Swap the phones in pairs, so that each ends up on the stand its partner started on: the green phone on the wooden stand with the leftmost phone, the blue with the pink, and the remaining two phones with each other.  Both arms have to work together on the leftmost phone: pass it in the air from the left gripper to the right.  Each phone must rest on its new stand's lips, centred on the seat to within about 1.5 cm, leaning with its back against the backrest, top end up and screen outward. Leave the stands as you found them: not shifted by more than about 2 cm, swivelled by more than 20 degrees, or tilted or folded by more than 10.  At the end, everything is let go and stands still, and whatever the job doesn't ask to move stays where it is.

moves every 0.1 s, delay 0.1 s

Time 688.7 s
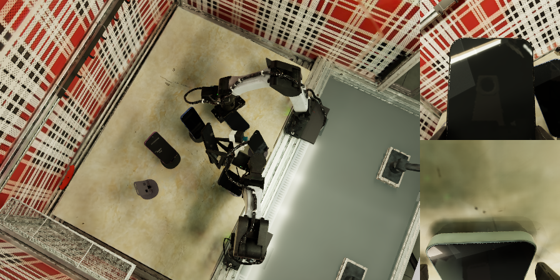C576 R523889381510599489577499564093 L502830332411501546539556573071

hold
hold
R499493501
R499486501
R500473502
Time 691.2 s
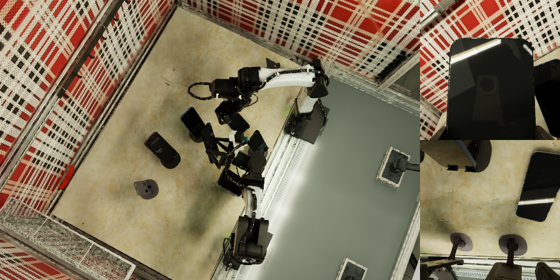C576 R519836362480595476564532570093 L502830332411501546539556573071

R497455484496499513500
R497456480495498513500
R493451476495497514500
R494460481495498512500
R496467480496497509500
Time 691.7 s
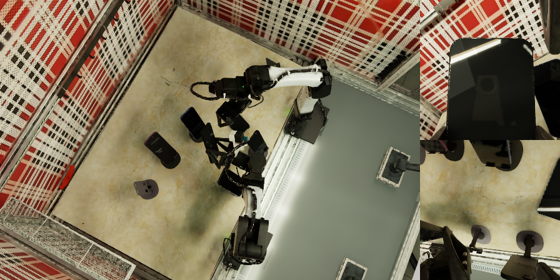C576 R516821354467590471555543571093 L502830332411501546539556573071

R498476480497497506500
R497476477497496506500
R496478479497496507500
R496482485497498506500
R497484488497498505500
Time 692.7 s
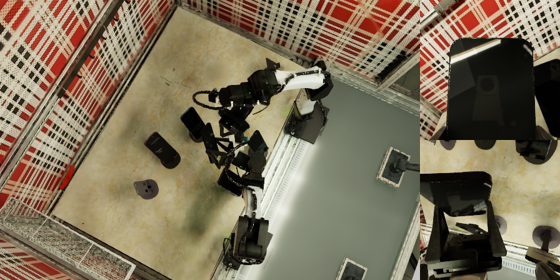C576 R517814343466587465546548575093 L502830332411501546539556573071

R496487491498499505500
R496488493498500505500
R496489496498500505500
R496490498498501504500
R495490498498501504500
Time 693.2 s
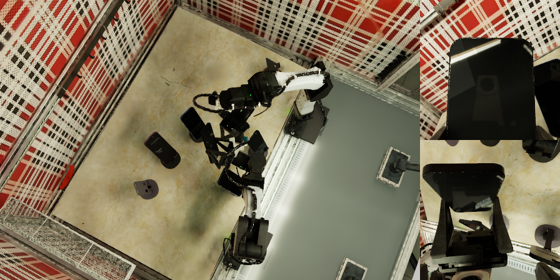C576 R518813341467587464544548576093 L502830332411501546539556573071

R495490498498501504500
R495491498498501505500
R496492498498501504500
R496493499498500504500
R497493499499500504500
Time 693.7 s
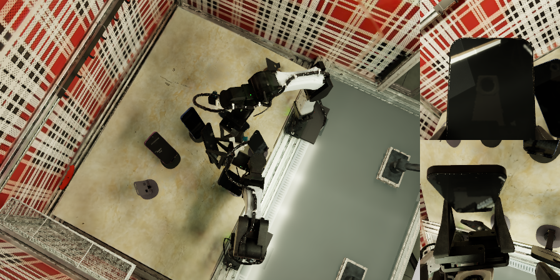C576 R517812341466587464544549575093 L502830332411501546539556573071

R498494499499500503500
R499495500
R500495500
R501496500
R501497500
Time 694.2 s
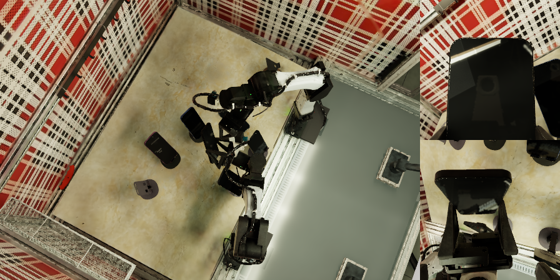C576 R516811341464586463543550575093 L502830332411501546539556573071

R501498500
R501498500
R501499500
R501499500
hold
hold
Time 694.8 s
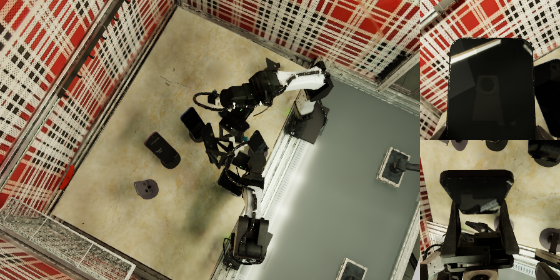C576 R516810341463585463543551575093 L502830332411501546539556573071

hold
R490506501498500501500
R479511502497500502500
R468517501495500503500
R463522501496499503500
R467521499497498502500
R469523496498498501500
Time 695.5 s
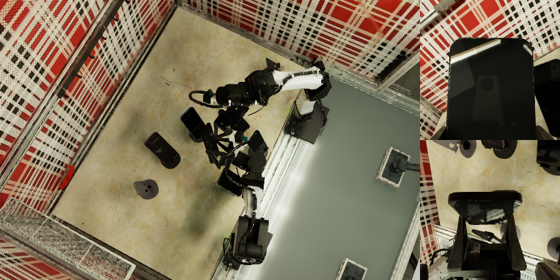C576 R509812341459581459541557572093 L502830332411501546539556573071

R472525496
R475526497
R479523499
R483523500
R485523500
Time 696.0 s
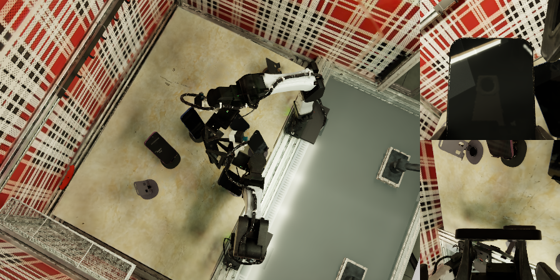C576 R502815339457580457539559571093 L502830332411501546539556573071

R486523500
R486525500501499497500
R487524501501499497500
R488524501501499496500
R489524501501499496500
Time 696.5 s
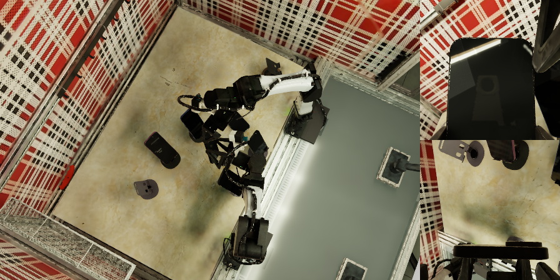C576 R500818339457579457538559571093 L502830332411501546539556573071

R490523502501500496500
R491522502502500496500
R492520502502500496500
R492520503502500496500
R492520503502500496500
R492519503502500496500
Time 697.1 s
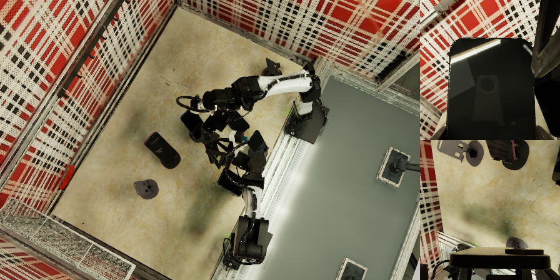C576 R499819338458580457539559571093 L502830332411501546539556573071

R493518503502500497500
R494514503 L501497501
R496509504 L502495502503501500490
R496506503 L502493502505501499490
R496505503 L502492502505501499490
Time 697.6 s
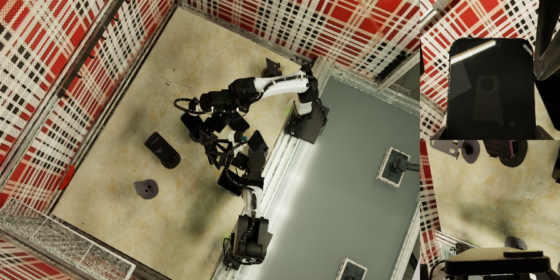C576 R499822338461581456540558571093 L501832332411503545537560571071

R496504503 L502492502506501499490
R496504502 L502492502506501499490
R497504502501500500460 L502492502506501499490
R497503502501500500460 L502492502506501499490
R497500500500500501460 L504493504504503499490
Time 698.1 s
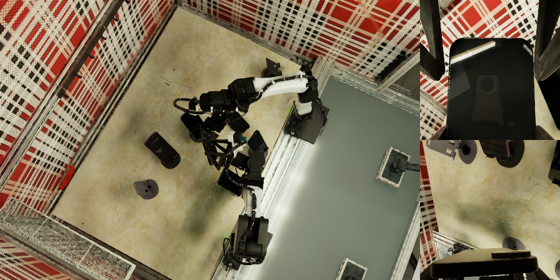C576 R499823338461581456540558571056 L501832331410502543536561571071

R498501501502500501460 L504492504506503498490
R499502503503500501460 L504491503507502498490
R501505506504501499471 L502490501507501498490
R500504505503502499488 L503493502503502500490
R499503504503502499500 L504495504500503501490
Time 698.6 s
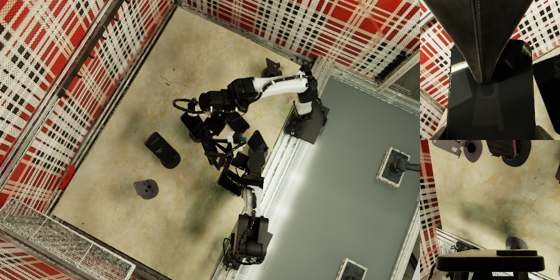C576 R498822337461580454538559571000 L501831331410502543536556574071

R499503504502503499500 L504495504499503501490
R499503504502503499500 L504495504499503501490
R499503504502503499500 L504495504500503501490
R499503504502503499500 L504495504500503501490
R499503504502503499500 L504495504
R499503504502503499500 L504495504
R499503504502503499500 L504495504
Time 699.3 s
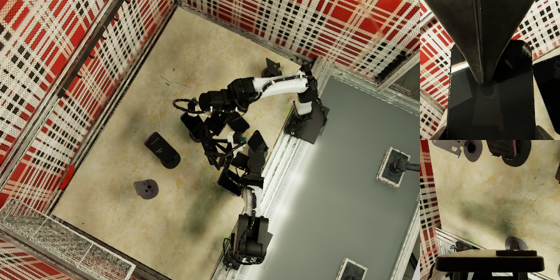C576 R498822337461580454538559571000 L501831331410502543536557574071

R499503504502503499500 L504495504500503500490
R499503504502503499500 L504495504
R499503504502503499500 L504495504
R499503504502503499500 L504496504
R498503504503503499500 L503496504
R498503504503503499500 L503496504
R498503504503503499500 L504496504
R498503504503503499500 L504496504
R501499507503503499540 L503496504
R503495509503503499540 L504496504
R504493511503503499540 L503496503
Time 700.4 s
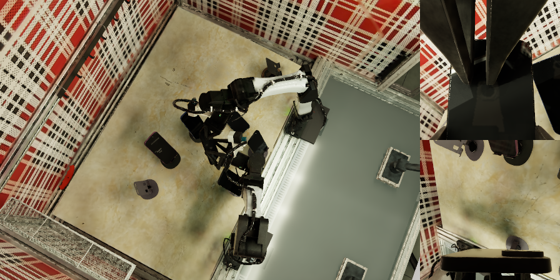C576 R499822337461579453537560571026 L501831332411502545538557573071

R505494514504504499540 L500495499
R504493516504504499540 L498496497
R505493518505505499530 L496496496502496500490
R504492518505505500514 L496497495502496500490
R502491517505505501506 L495500495501496500490
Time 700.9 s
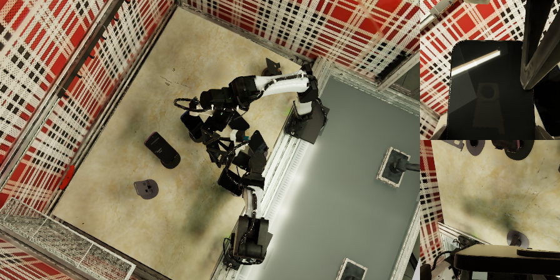C576 R501820337463580452538560571090 L503830334412501548540557571071

R502489516504505501500 L496502495500496500490
R502488513503504502500 L496504496499497500490
R508482502 L492519495490496501490
R513483499 L491524495488495502490
R513483499 L493524495488496502490
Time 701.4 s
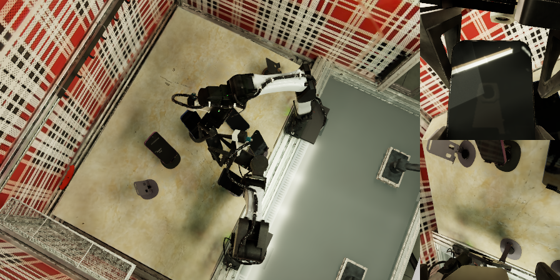C576 R498822342461582458540556572093 L505824334413498550543547577071

R513482498 L493523496488496502490
R514482497 L494521495489497502490
R514483497 L497516497491498501490
R513486497 L501509500495500501490
R511488498 L502503503
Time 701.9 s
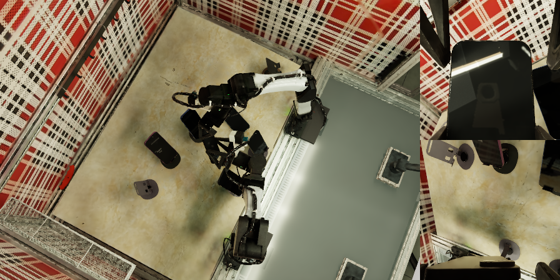C576 R499821343461583460541555573093 L502830332411501545538555574071

R508488497 L502501503
R505491497 L502499502
R502495497 L502498502
R500500497 L502498502
R499503498 L501498501
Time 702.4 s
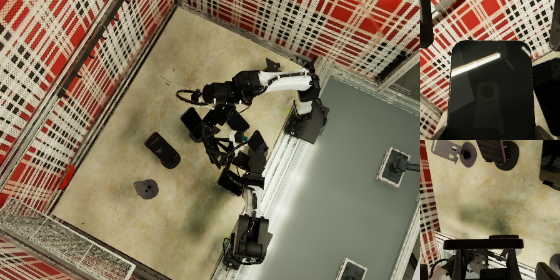C576 R501817343460581458541557571093 L502830332411501545538556573071

R498503498 L501498501
R498503499 L500498501
R498503499 L500498501
R498503499
R498503499
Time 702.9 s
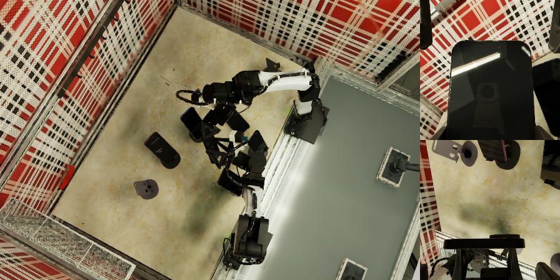C576 R501817343460581458541557571093 L502830332411501545538556574071

R498503499
R498503499
R498503499
R496506498
R494509497
R491513496
R490516495
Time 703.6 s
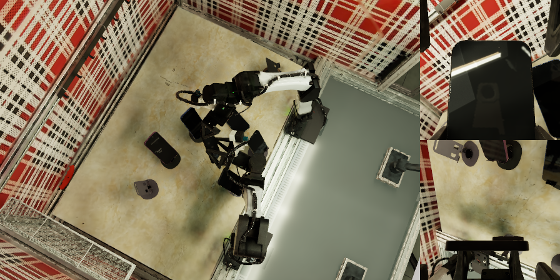C576 R500817342459581457540558571093 L502830333411501546538556574071

R490514496
R490514497
R491513498
R492513498
R492513498
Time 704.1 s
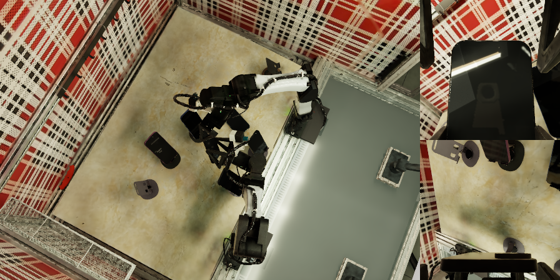C576 R498820341460581457539558571093 L502830333411501546538556574071

R492513498
R494513499
R495512499
R496510500
R496508501
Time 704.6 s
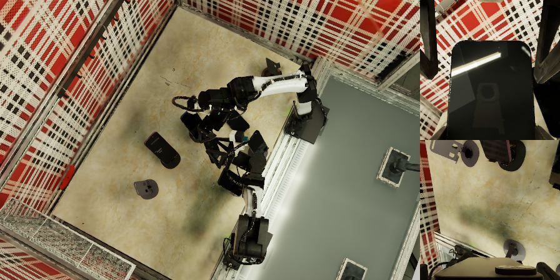C576 R497822339460581457539558571093 L502830333411501546538556574071

R497507502
R497508502
R498507502
R498505502
R498503502
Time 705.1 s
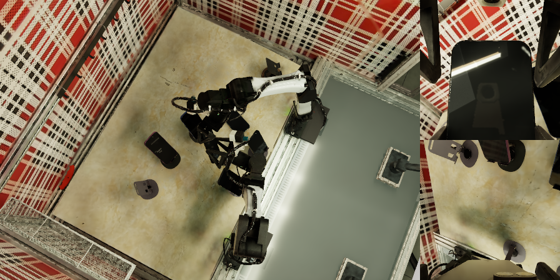C576 R497824339460581457540558571093 L502830333411501546538556574071

hold
hold
hold
hold
hold
R500499500500500500460
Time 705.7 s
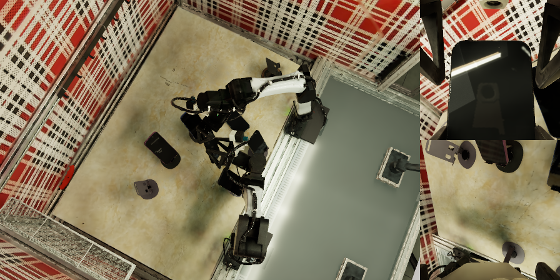C576 R496825340460581458541557572093 L502830333411501546538556574071

R500499500500500500460
R500499500500500500460
R500499500500500500460
R500499500500500500460
R500499500500500500460
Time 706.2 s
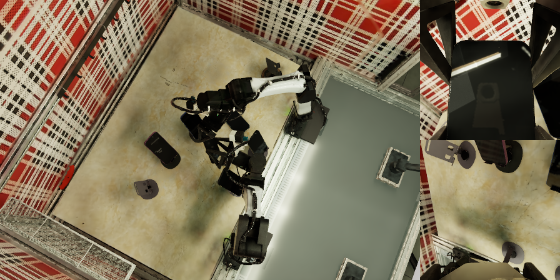C576 R496825340460582458541557572071 L502830333411501546538556574071

hold
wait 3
L501500500500501500523
L501500500499501500523
L500500500499500500521
R501496499
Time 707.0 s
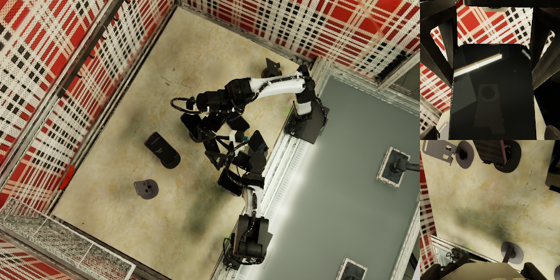C576 R496826340461583459542555572071 L502830333411501546539555574092

R501493499
R501493499 L500502498
R501494499 L505501497
R502495499 L510499495
R502496500 L520496490
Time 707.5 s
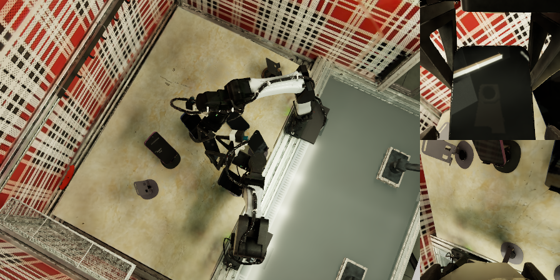C576 R496826340461582459542556572071 L503830333412501547539556573093

R502496500 L527495486
R502496499 L526496486498497499500
R502496499 L520500488497495498500
R506491509501499503490 L512500494497495496500
R511485520503498506490 L507500497498496495500
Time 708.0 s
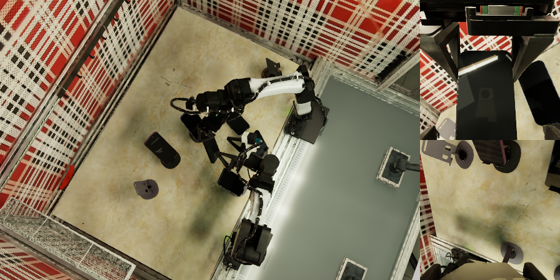C576 R496825340461582459541556572071 L514827331413503549542555572093

R517480531506497508490 L503502497498497495500
R521480538508496509490 L500504495497497495500
R521485538509495508490 L499505495497497495500
R521490537510493506490 L499504496498498494500
R521493536511492506490 L499505496498498494500
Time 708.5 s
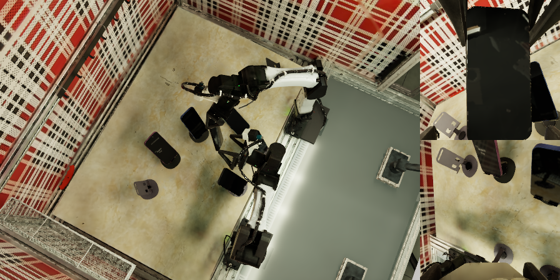C576 R502814351451578462532557576071 L515824332412509547545551573093

R522493536511492506490 L498506497498498493500
R518498524508493503490 L498508497497498495500
R517495524508493504490 L500510501498499494500
R516495526509493505490 L502513505498500492500
R517492532510493507490 L503511509499500489500
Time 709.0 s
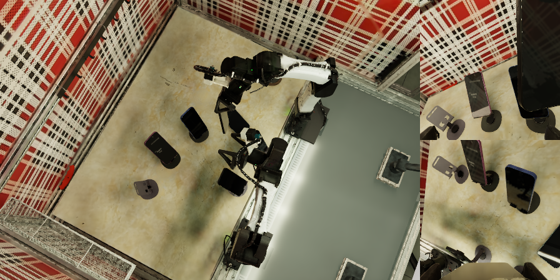C576 R509808365445577468522550584071 L516822333414518548550544574093

R514494525508495505490 L502509507499499491500
R513494525509494505490 L504514512499499490500
R511496528510494505490 L507521519498500488500
R510494535512495507490 L510525527498501486500
R507495528510496506490 L507521519498500489500
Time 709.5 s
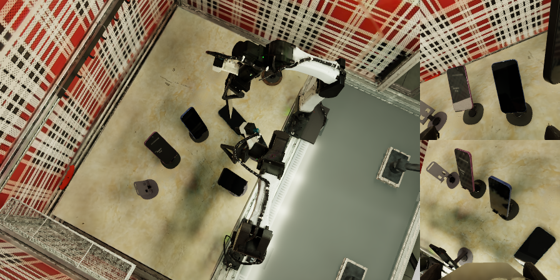C576 R514803377439575476517543589071 L519823339418529550557534574093

R508496527511495505490 L508523521498500488500
R507500530512494504490 L510524525497501487500
R507501539514495503490 L513528533497502486500
R505502530511496502490 L509525523496501490500
R507506527511494500490 L508526519494501489500
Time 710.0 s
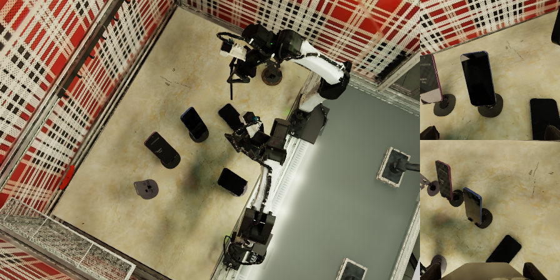C576 R519801394434574488515529595071 L525830352427544553565523572093

R509509528511494499490 L506526518493500488500
R512512536512494498490 L506528522492499486500
R509511528509495498490 L504526515492499490500
R514518522507494495490 L503529511491499490500
R518525520506493493490 L502529510490499489500
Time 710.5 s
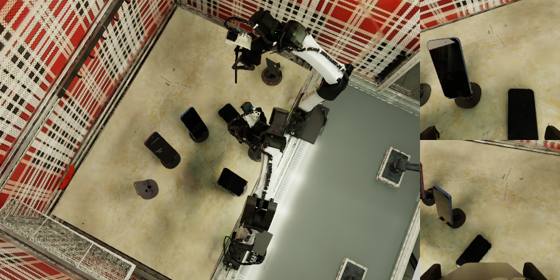C576 R523802405434575497513515598071 L528836359436557551569516570093

R525530524506494491490 L502530514490499487500
R520525519504495492490 L501527510491499490500
R523525510504493491490 L500530507490500490500
R529526504504492490490 L499531506489501490500
R537531503504493488490 L498532510489502488500
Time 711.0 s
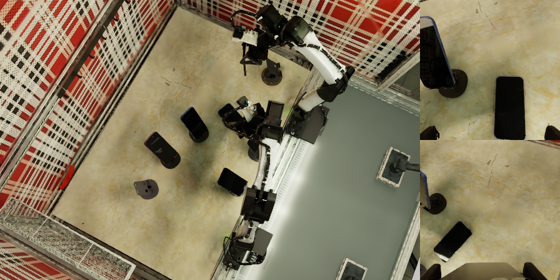C576 R533809413441581501510506599071 L529842365446570547572510569093

R532526503503495489490 L497529507490501491500
R532527503503494488490 L498532505489502491500
R534530504503493487490 L500534504488503490500
R540536505503493484490 L499537505487503489500
R533530504502494486490 L498532503489503492500
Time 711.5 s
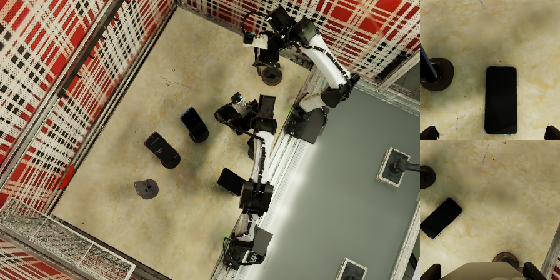C576 R546816415449586504506499600071 L529850369458581542574505567093

R532529506501493486490 L500533500488502492500
R534530509501493486490 L503534498487502491500
R540535513500493484490 L504537500486502490500
R532529507499494486490 L502534497487501492500
R528526505498493487490 L502533495487501493500
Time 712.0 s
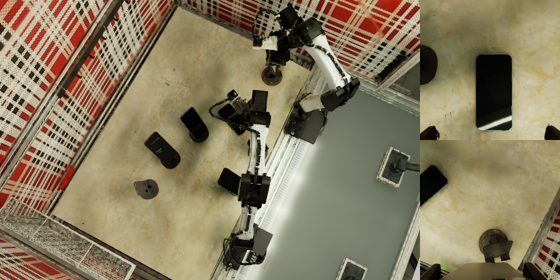C576 R557822419458591507502494600071 L530857371468588535576502565093

R526524504497494488490 L502530495488501494500
R527525504496495488490 L502528497489501495500
R526525504496496488490 L501528496489500496500
R522523502495496489490 L500526494490500496500
R516519499494497491490 L498522493491500498500
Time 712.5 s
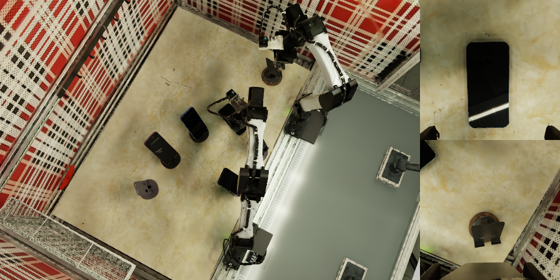C576 R565827423466594508497490599071 L532864372477593528577501564093

R514518498493498492490 L497519494493500499500
R513519497492499492490 L496518496494500500500
R515521497491501492490 L496519497494500500500
R515521497491501492490 L495521498493500500500
R515521497491501492490 L495521499493499500500
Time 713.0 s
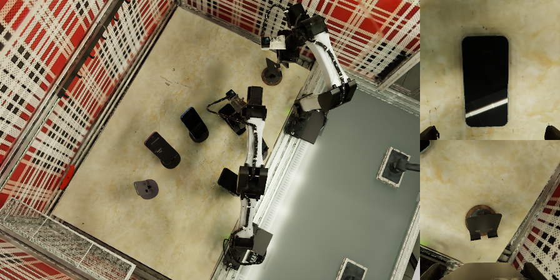C576 R568829424469595509496489599071 L533866373479594526577500563093

R514520497491501492490 L495521498493500500500
R511518497491501493490 L495519495494500500500
R509517496491500494490 L495517493494500501500
R507516495491500494490 L495515493494500501500
R507516495491500495490 L495515494494499501500
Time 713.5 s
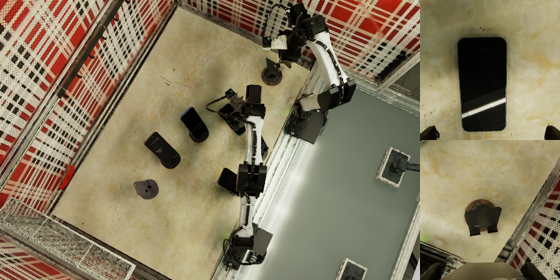C576 R570830425471595509497489599071 L533867374480595525577499563093

R507516495491500495490 L495515493494499501500
R507516494491500495490 L495515494495499501500
R505513494492500495490 L495514494495500501500
R504507495495500497490 L497510495496500501500
R503502496 L498507495497500501500
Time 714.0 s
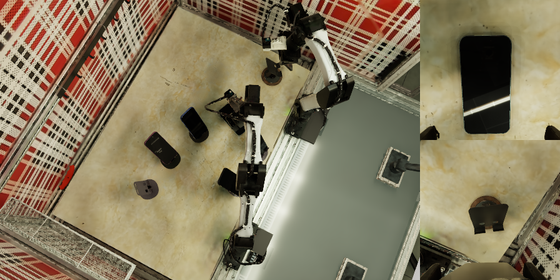C576 R571833425474597503497496600071 L532870373480595522577501564093

R502501497 L500505497
R501501498 L500502498
hold
hold
hold
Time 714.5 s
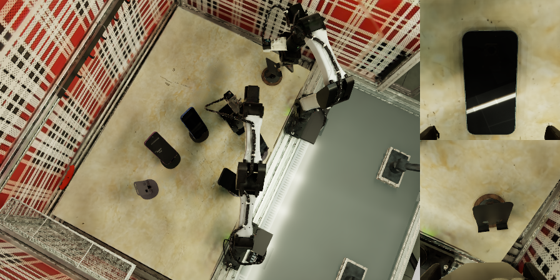C576 R572834424475597501497498600071 L531872372480596519577503564093

L500498501
L500498501
L500498501
L500498501
L500498501
L499498501
R490502502500498498490 L496507505
R481505504499497497490 L492515509501498498500
R469510508499496496490 L491525513
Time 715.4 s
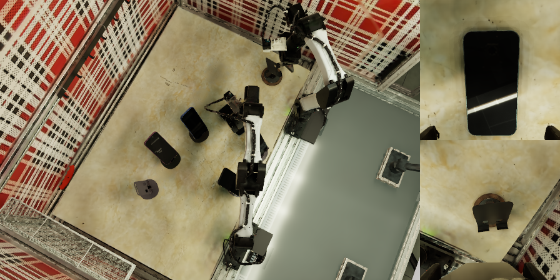C576 R571834423477597500495498600071 L531872373479596520577503564093

R461514514499496495490 L489534514500498498500
R468510516501499497490 L493528512
R471511518503500498490 L497524511502500497500
R474514518504500499490 L499521511503500497500
R480519514503500500490 L500522510503500497500
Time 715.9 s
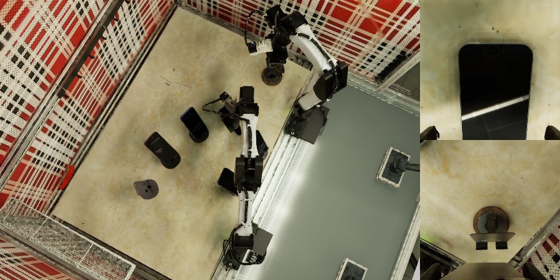C576 R560841425483598496488502599071 L528882375479596519576504565093

R486524511 L499523507502500497500
R495523505501501500490 L500522504500500497500
R498518502500501499490 L500520502
R497509503 L501514502
R496503504 L501510502
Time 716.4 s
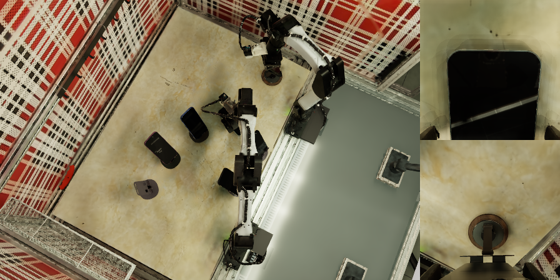C576 R558849426485599495488503599071 L527888376479596520575503566093

R496500503 L502507502
R497500502 L502505502
R497500502 L502506501
R497500502 L502506501
R499506502 L501506501
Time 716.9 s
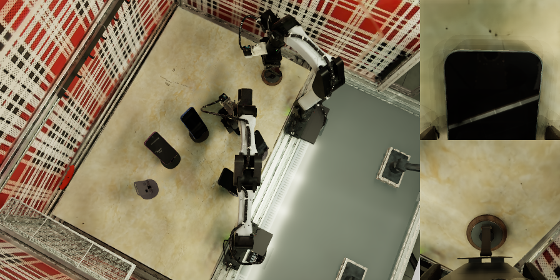C576 R558849427484599496488502599071 L527888377480596521575502566093

R502512501 L501505500
R505515501 L501502500499501499460
R506512502 L501501501499501500460
R504505503 L501501501499500500460
R502500504503499502490 L501501500499500500460
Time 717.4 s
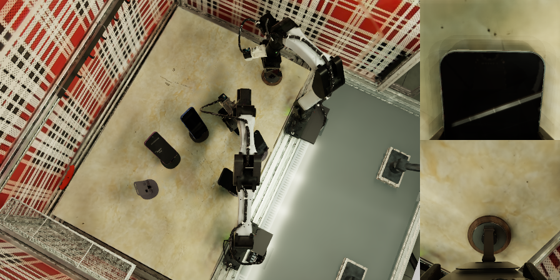C576 R559854426486599494489504599071 L527889377481596520576501565071

R500497503502498502490 L501501499499500500460
R500497502502498502490 L501501498499500500460
R500498502502499502524 L500495500501500500490
R500498502501499501523 L500489503502500501490
R503493501501499501521 L500477501
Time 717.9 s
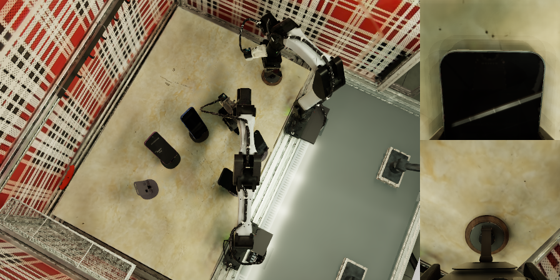C576 R559854427485599496488502599083 L527889377481596520576501565071

R507489500 L500465500
R513480499 L499446498504499501490
R517470498498500500500 L499430498507498501490
R513468486498504499500 L495425492512496501490
R508478483497504499500 L495430494513497501490
